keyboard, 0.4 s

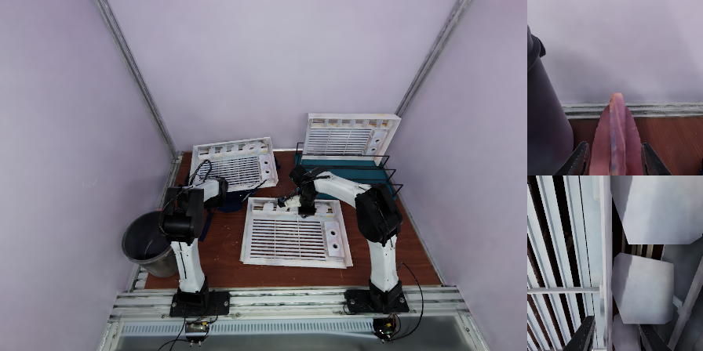R 164 823 460, -2 100 2, 5 -2 100, 35. L -357 747 448, -96 29 3, 3 0 100, 41. Camera 861, -1 78 63, 100 1 0

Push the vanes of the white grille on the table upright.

-
